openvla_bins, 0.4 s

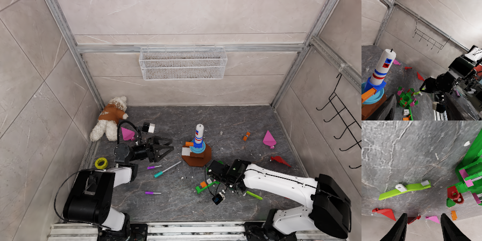R 247 283 810, 31 35 89, -60 -65 46, 46. L -46 101 744, 98 -22 2, 9 31 -95, 64. Camera 897, 0 -64 -77

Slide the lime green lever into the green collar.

151 134 126 124 158 177 103 128 128 128 128 128 128 176
